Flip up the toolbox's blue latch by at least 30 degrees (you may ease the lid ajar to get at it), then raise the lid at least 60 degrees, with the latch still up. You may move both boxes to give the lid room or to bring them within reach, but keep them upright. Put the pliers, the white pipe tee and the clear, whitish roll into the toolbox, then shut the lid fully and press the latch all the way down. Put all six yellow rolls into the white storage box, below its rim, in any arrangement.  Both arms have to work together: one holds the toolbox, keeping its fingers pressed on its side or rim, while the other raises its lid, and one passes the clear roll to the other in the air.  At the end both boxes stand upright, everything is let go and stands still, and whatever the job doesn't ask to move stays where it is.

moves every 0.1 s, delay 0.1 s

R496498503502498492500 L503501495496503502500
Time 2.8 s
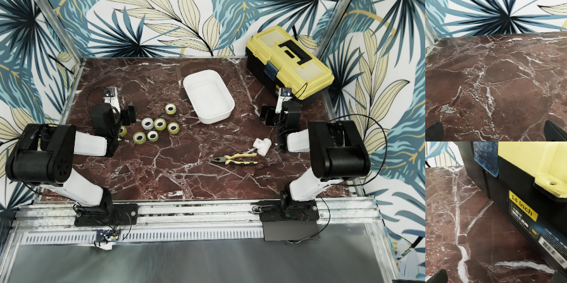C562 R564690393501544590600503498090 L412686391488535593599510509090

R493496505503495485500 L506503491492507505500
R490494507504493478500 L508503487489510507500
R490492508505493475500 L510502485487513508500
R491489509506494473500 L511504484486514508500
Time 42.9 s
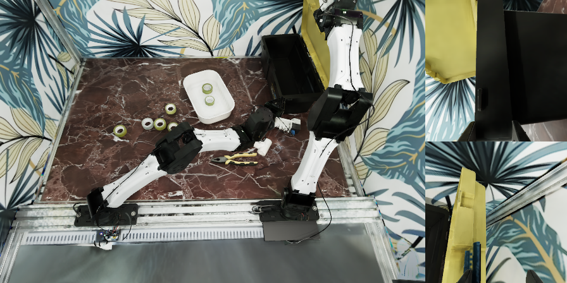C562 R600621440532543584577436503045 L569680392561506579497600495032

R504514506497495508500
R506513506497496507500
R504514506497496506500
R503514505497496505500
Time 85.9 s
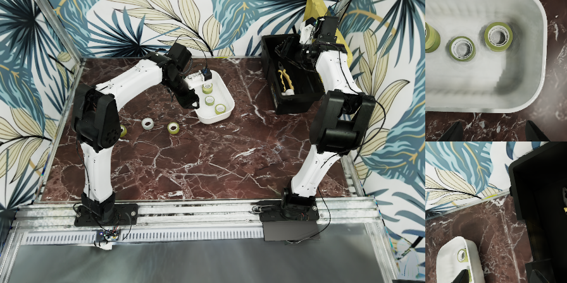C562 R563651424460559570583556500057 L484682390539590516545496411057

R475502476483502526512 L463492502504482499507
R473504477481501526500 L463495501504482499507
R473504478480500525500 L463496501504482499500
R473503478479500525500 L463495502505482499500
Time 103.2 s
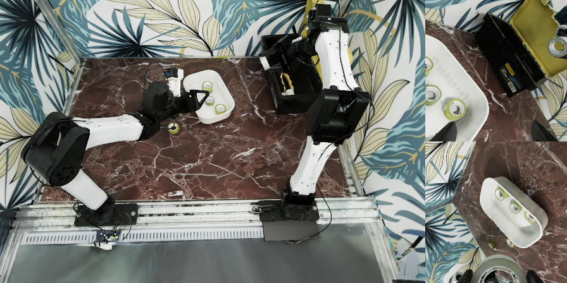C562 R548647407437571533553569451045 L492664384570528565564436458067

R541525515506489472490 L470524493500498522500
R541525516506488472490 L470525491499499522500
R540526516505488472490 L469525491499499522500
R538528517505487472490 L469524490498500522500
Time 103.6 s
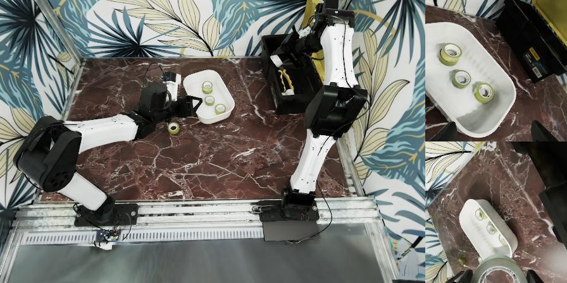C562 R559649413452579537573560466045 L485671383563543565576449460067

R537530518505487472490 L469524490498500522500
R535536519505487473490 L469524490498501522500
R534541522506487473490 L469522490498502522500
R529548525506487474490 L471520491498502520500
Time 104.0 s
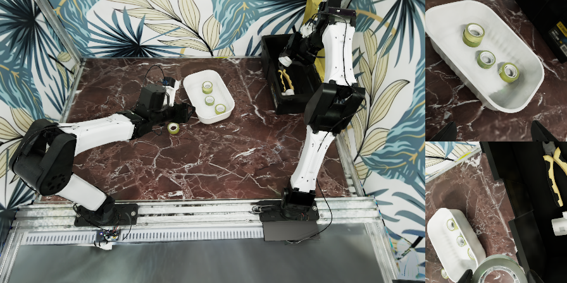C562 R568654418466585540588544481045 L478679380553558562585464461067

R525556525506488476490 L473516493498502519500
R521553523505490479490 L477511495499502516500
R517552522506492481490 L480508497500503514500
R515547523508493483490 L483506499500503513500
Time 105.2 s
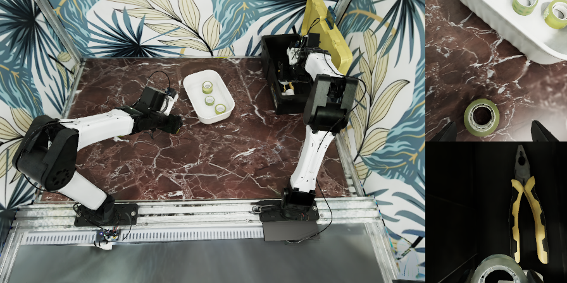C562 R577689429487586550599510508045 L465692375533580550589492455067

R501539508502499493490 L494505503499502507500
R501538507500499493490 L494504503500502506500
R500534504500499494490 L494504503500501505500
R500530503499499495490 L494503503500501505500
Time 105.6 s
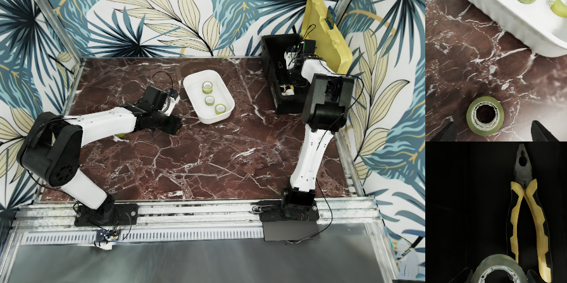C562 R578695431490584553599506510045 L465695375530583547588495452067

R500529501499500495490 L495502503500501504500
R500529501499500495490 L495501503501500504500
R499531500498500495490 L495501503501500504500
R499531500497500496490 L495501503501500504500
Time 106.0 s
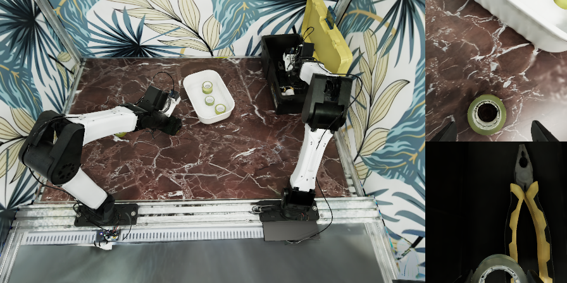C562 R578698432491583555599503512045 L464696375528584546587497451067

R499528499497500496490 L496501503500500503500
R499525498497501497490 L496499503
R499522497497501497490 L497498503
R499522497497501497490 L497498503
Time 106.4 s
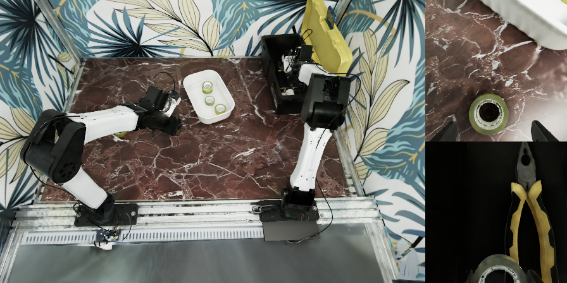C562 R578700433491583555599502513045 L464696375527585545587498451067

R499522496496501497490 L497499503
R499522496496501497490 L497499503
R498520496496501498490 L498499502
R499518496497501498490
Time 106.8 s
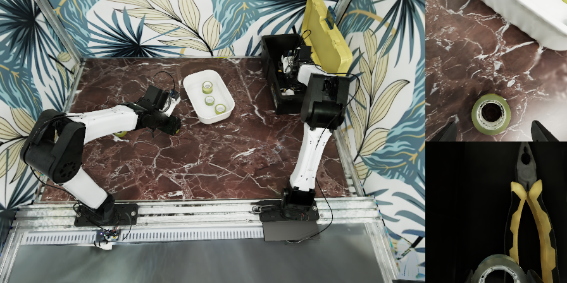C562 R578701433492583555599501512045 L463696376526585545587499451067

R499517496497501499490
R499518496497501499490
R499517495496501499490
R499517495496501499490
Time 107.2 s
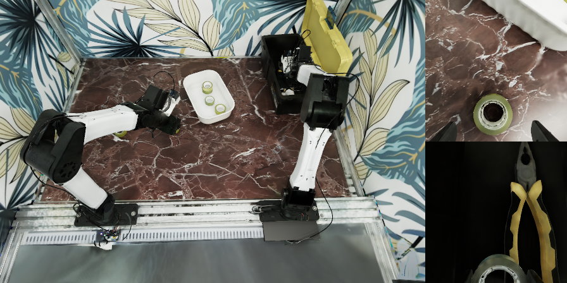C562 R578701433493583555599500512045 L463696376526585546587500451067

R499517495496501500490 L501509502
R499517495496501500490 L501516503
R499517495496501500490 L502520504
R499517495496501500490 L502519504
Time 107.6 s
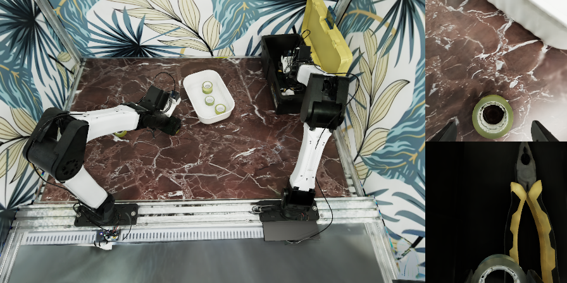C562 R578701433493583555599500512045 L463699377525586545587500451067

R499517495496501500490 L501515502
R499517495497501500490 L500514501
R499517495496501500490 L499513500
R499517495496501500490 L499514499
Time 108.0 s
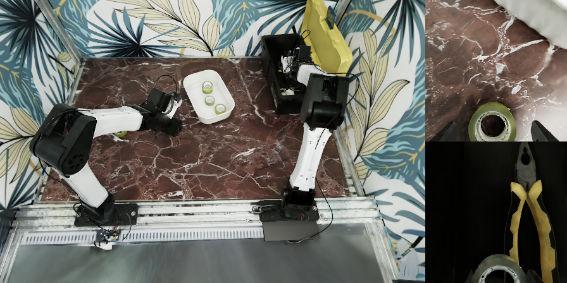C562 R578701433493583555599500512045 L464702378525586545587500451067

R499517495496500500490 L498514498
R499517495496501500490 L498514497
R499517495496501500490 L498512497
R499517495496501500490 L499509497
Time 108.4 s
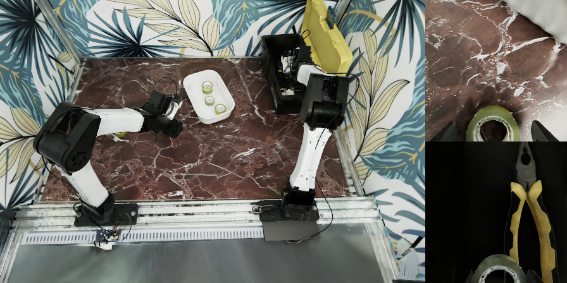C562 R578701433493583555599500512045 L464705378525585545587500451067

R499517495496500500490 L499507497
R499517495496501500490 L498506497
R499517495496501500490 L498506497
R499517495496500500490 L498506496
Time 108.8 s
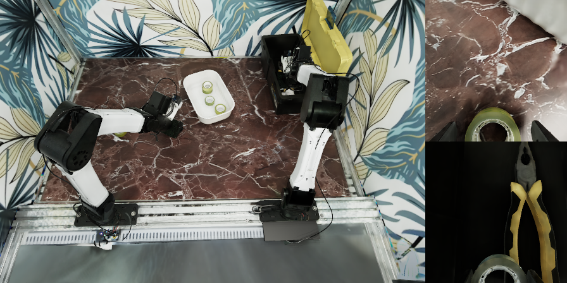C562 R578701433493583555599500512045 L464706378526585546587500451067

R499517495496501500490 L497507496
R499517495496501500490 L498506496
R499517495496501500490 L499503498
R499517495496500500490
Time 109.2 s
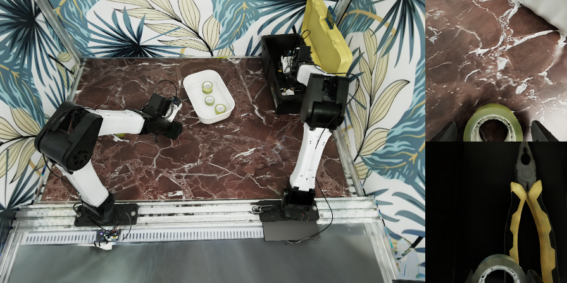C562 R578701433493583555599500512045 L463707377525585545587500451067

R499517495496501500490
R499517495496501500490
R499517495496501500490
R499517495496501500490
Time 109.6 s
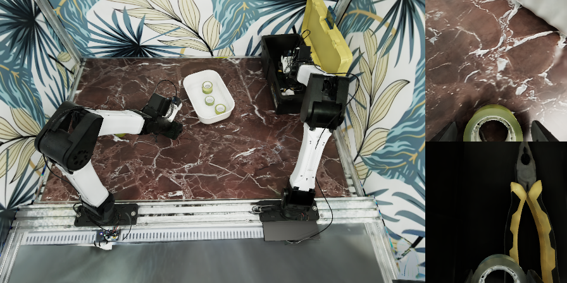C562 R578701433493583555599500512045 L463707378526585546587500451067

R500510497496501500514 L500500500501500500466
R500502499496501500511 L500500500501500500466
R500502499496501500508 L500500500501500500482
L500499500500500500489
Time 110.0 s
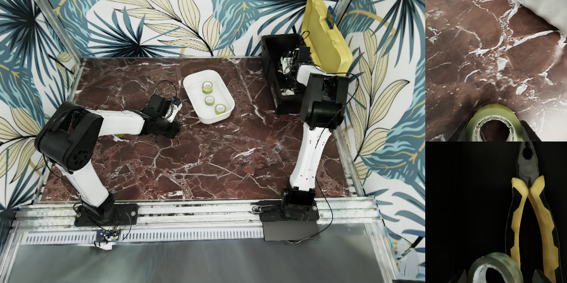C562 R578702433493584554599500512056 L463707378526585546587500451045

R501476499500500499500 L502480500500503501489
R502456496 L504461501500507501489
R508437497503499495500 L514447505499512502490
R515421497507498492500 L524437511501517501490
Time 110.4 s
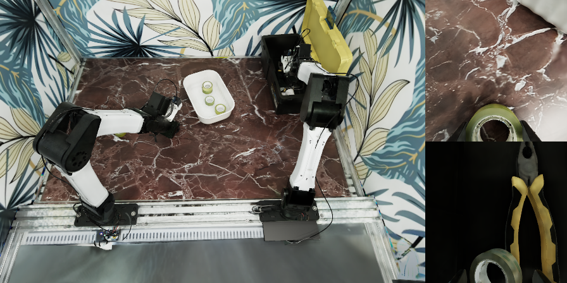C562 R578699432493586551599501512056 L463704378525586544586501449045

R519413494509498490500 L532444512500521501490
R518415490509497489500 L534456505497524502490
R515427485507498490488 L533472501495523503490
R510438482505498491488 L532485498493522504490
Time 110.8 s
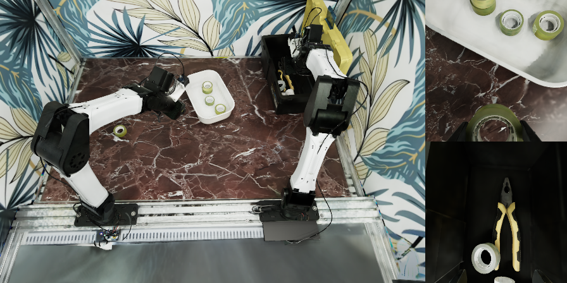C562 R581676432498581559598492515053 L472684386533583545576504435045

R506445482504497492493 L529491496493520504490
R503446482505497493500 L529493497495519503490
R501443482506497493500 L531492500496519501490
R500442481507497493500 L531493500497519501490
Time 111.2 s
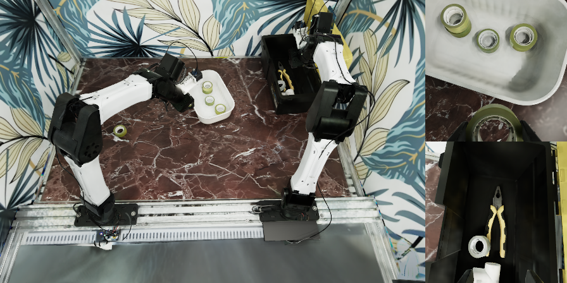C562 R582662428501579562597484518044 L481681389537586535563505422045

R499439483508497492500 L532498502497519500490
R499439483508497492500 L532502502497519500490
R498442484508497492500 L532504502497519500490
R499442487508497492500 L533509502497519499490
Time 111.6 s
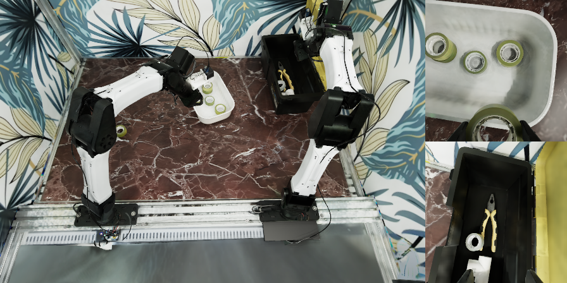C562 R582648425504574567595477520044 L490681393541586528549505413045

R501442489509497491500 L533511501497519499490
R504442491509498491500 L533514501497519499490
R512447497509499490500 L533518501497519498490
R519451502510501490500 L532521500497519498490
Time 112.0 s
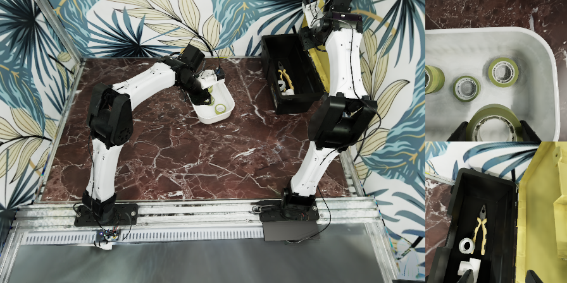C562 R582632424507568573593468521044 L498686397545587521535505406045

R524460508509502490500 L529522498497518498490
R521481508505502493500 L522514496497514498490
R523496509502503494500 L518512493498512497490
R522501509502503494500 L516509493498511497490
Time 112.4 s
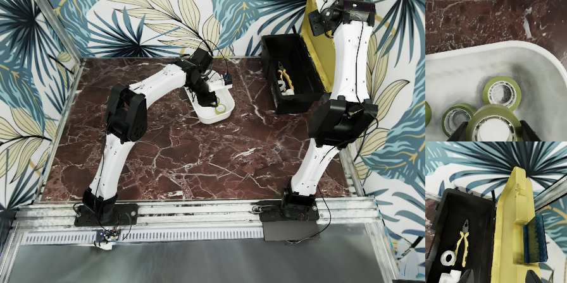C562 R587620426512559580589459517044 L505694400547587514521504402045

R522496511504503494500 L516509495498510497490
R521492512506503495500 L517510496498510497490
R518489511507503495500 L514509493497509497490
R516488510507502496500 L512507492497508497490
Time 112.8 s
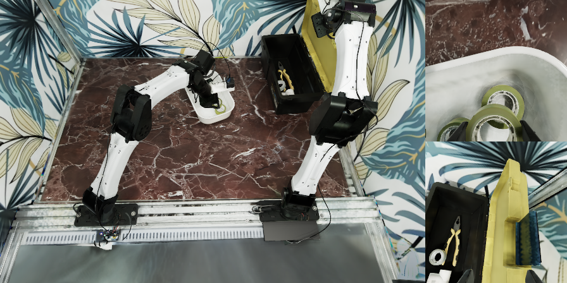C562 R591622428515559579588456516044 L508698401549587511514504401045

R515487509507502496500 L512504492497507497490
R515489509506502496500 L512503494497506497490
R515491509506503496500 L512504494497506497490
R513491508505502497500 L511505493497506498490
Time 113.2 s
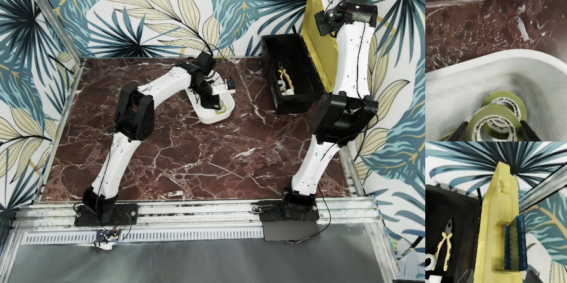C562 R594621430517556581587453514044 L509700401550586509510504401045

R511490506505502497500 L509503491497505498490
R510491505504502498500 L508501491496504498490
R508491504504502498500 L508499491496503498490
R507491504504502499500 L507499491496503498490
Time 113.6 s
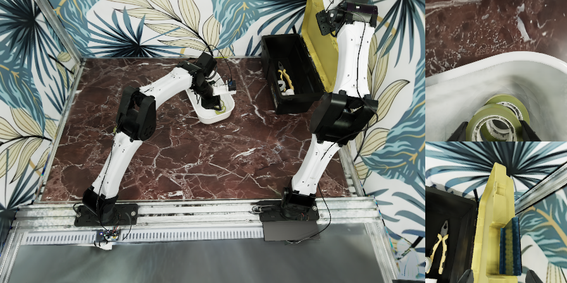C562 R595621431518555581586451513044 L510701401550586508508505400045

R507491503504502499500 L507499491497503498490
R506491503504502499500 L507500491497503498490
R506492502503502499500 L506500493497502498490
R504494502 L504500495
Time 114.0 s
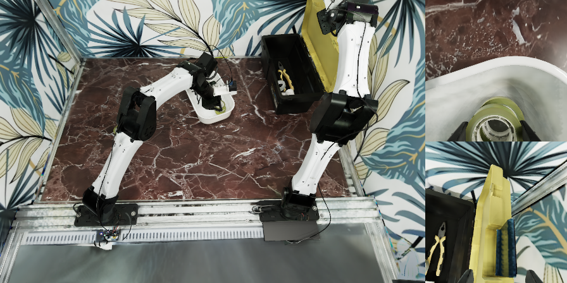C562 R596620432519554582586451512044 L511701400551586506506503400045

R502497501 L502500498
hold
R500502500
R500502500
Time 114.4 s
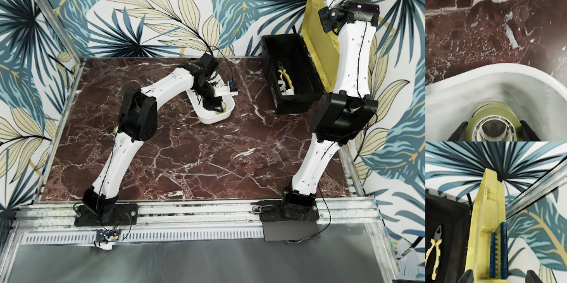C562 R597618432521552583586450510044 L512701399552585504505501400045

R500502500
R500502499
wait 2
R502508507 L499500501500500500514
R504515516 L499500501500500500511
R506522523 L499500501500500500508
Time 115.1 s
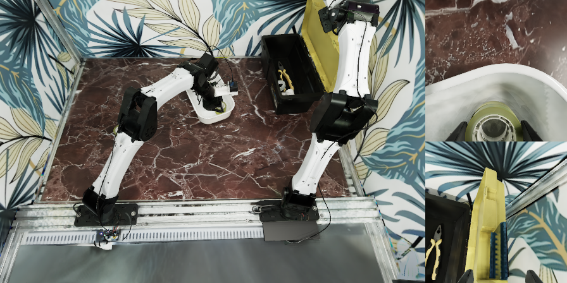C562 R598619433521552583586450510044 L512701399553585504505501400052

R507524527
R505513518 L495487500500498501500
R502499510503499499500 L490472500499496502500
R500489503505499499500 L486459500499495502500
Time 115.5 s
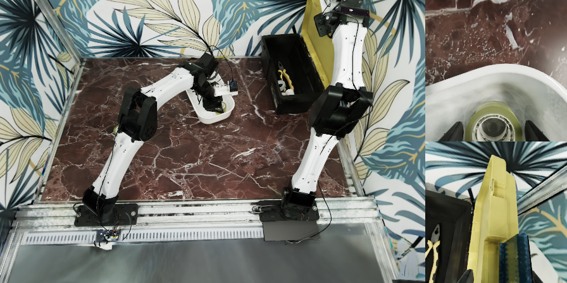C562 R599629440520556581586451512044 L512701399552585503505501400056

R500487501505500499500 L488460501500496501500
R499489500503500499462 L478461498500491502500
R499492498502500499462 L468458497500487503500
R498494498501499500482 L461451497501483503500
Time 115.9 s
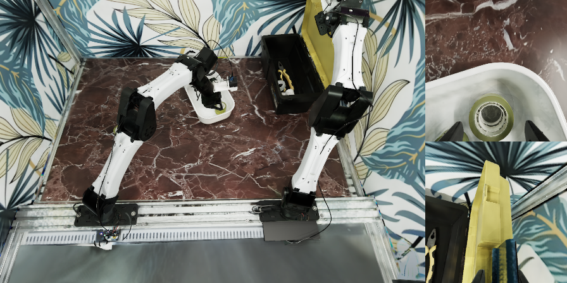C562 R600627441521553582586450510014 L509695398550586502509497400056

R497495497 L471454502503487502500
R497496497 L467463500503486501500
R497495497 L461475496502484502500
R497496497 L452480493501481504500
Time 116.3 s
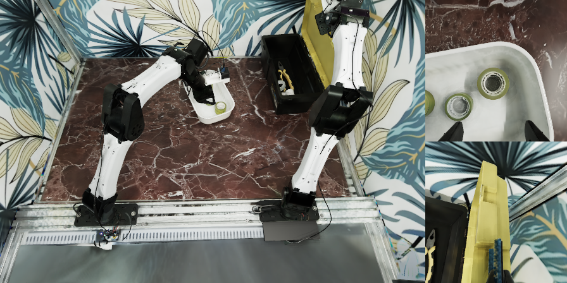C562 R600627441521552582586450510004 L500685396548587507521496402056

R498496497 L465476501504485502500
R486499495500500495500 L467474505507485500500
R475502492499501491500 L464479501506484500500
R467505490499502486500 L454485495504482501500
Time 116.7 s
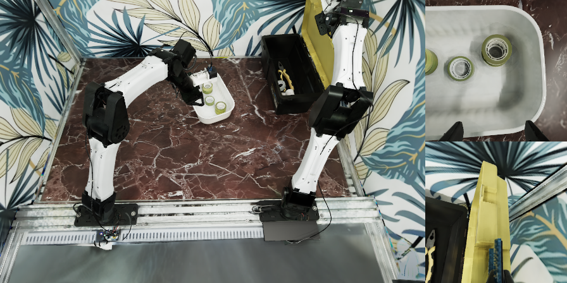C562 R599627440522552583585449509004 L489683393544589511535495406056

R474504494499502488500 L464483500506485500500
R478506495499503486500 L465482502507485500500
R482507495500505484500 L464485500507484500500
R476510493500506481500 L456489495506482501500
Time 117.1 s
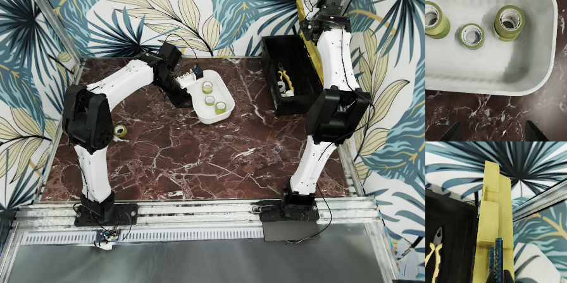C562 R588630438527550582580441511004 L478682390541590517548495412056

R482508494499505485500 L464487499506485501500
R485510494499506484500 L464487500507485500508
R484512494500507484500 L463489499507484500508
R477517493500507481500 L454494494505482501500
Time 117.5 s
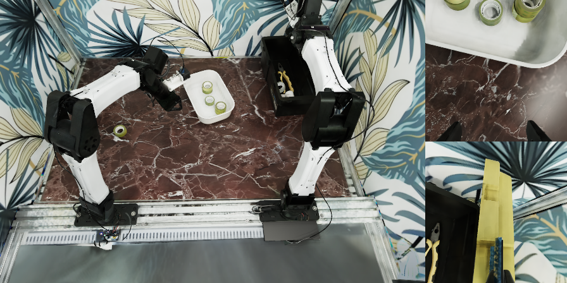C562 R580633436535546582570429510004 L467681387537590522560495420061

R475523494499508481506 L451493494506480501500
R477526494500509481506 L452492495507479501500
R481525495500509482500 L455494494507480501500
R486525499502510483507 L455495495507480501500
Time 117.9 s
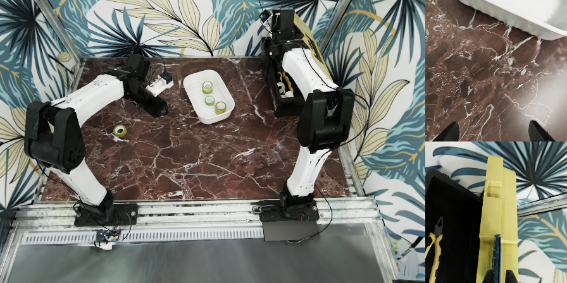C562 R569642433544541580557419511009 L453683382531591528573496432063

R488526502503511485507 L454497495507479501500
R489530505502510487500 L458498495506480501500
R487542507500510489510 L458499495507480501500
R487548508499509491510 L458500495507479501500
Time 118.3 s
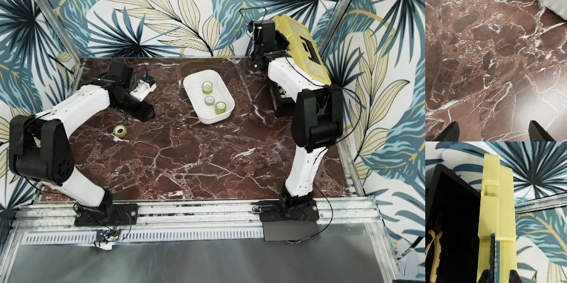C562 R563647432552534578547412506018 L440684379525590535585497447063

R489545507499509493505 L460500495507480502500
R490545505499508494534 L459501495507479502500
R491543504500508496534 L457502495507478502500
R494537503501508497518 L463502496507481502500
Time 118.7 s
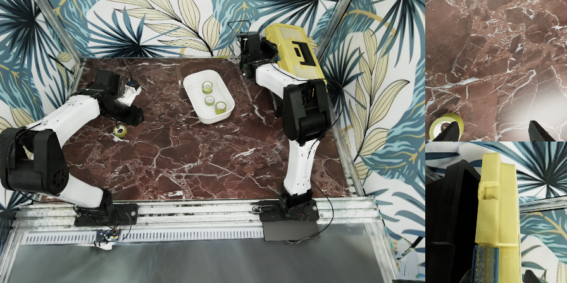C562 R558659434557532576542409507050 L429687375518590540593497464063

R494535502501507498500 L465503497507481502500
R494531502501506499500 L469503498508482502500
R494528501502506500500 L469504498508481502500
R495524501502505500500 L475501500507485502500
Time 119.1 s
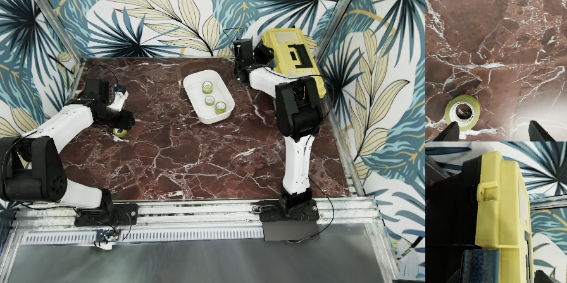C562 R555666435560532573541409507059 L420690372511589544598497481063

R495523501501505499500 L480501503508487502500
R496522501501504499500 L483501504508488502500
R497525501500504498500 L484503503507489503500
R497525501499504498500 L484501503507490503500
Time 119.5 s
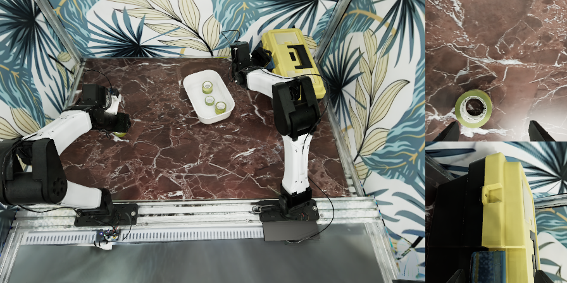C562 R554668435560532573542410505059 L416693372506589546600497492063

R497524501499504498500 L484500504507490503500
R497524500499504498500 L485502503507490503500
R497523500499504498500 L485502502506491503500
R497521501499504498500 L486502502506491503500
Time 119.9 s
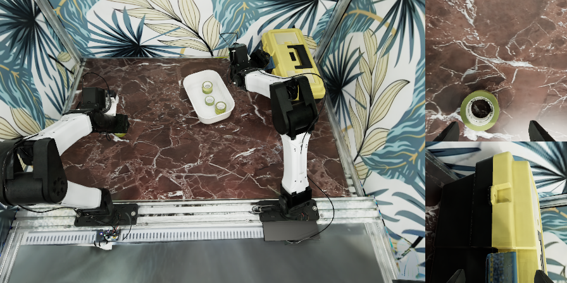C562 R553671435560532573543410505059 L413695372503587548600498498063

R498519501499504498500 L487500502506493503500
R499517501499504498500 L489499502505494503500
R500515501499503498500 L490497501504495503500
R500514500499503498500 L491497501504496503500
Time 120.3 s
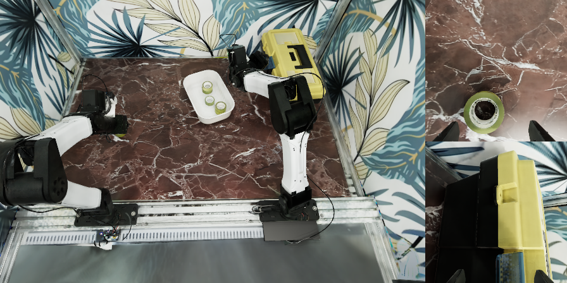C562 R552673435561533573543410504059 L412696372501587550600498502063

R500515500499503498500 L492497500504496503500
R500515500499503498500 L492497500504496503500
R500513500499503498500 L493496500503497502500
R499507500 L495495502503498502500
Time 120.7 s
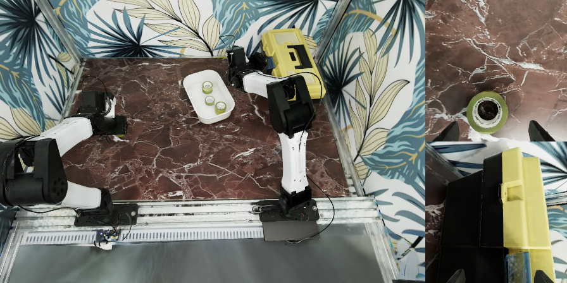C562 R552675435562533571542410504059 L411697372499586551600499504063

L497496502
hold
hold
hold
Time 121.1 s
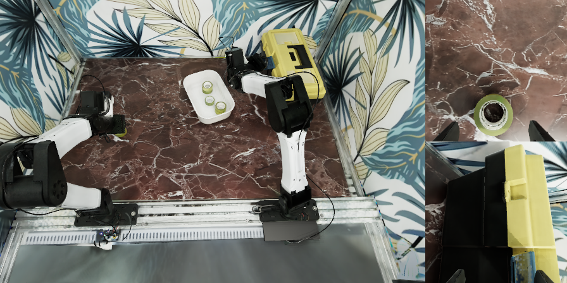C562 R552676435564532570542409503059 L410695373497585553600500506063

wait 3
R498513496499498499500 L501510501
R495522492 L501517502
R495525491499497499500 L501519503
R499530491497497499500 L500519505
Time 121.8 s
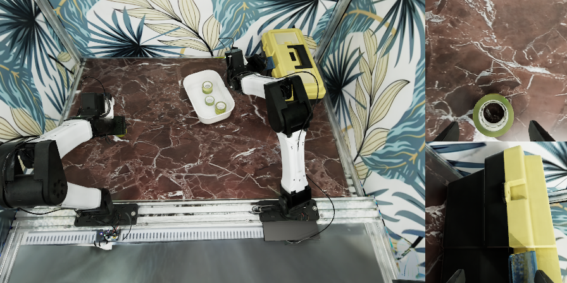C562 R551677435563530571542409501059 L410698372497585553600500506063

R504530494496498499500 L500515506
R508528497497499499500 L500513506
R509524498497499499500 L500513504
R508519498498498499500 L500511503
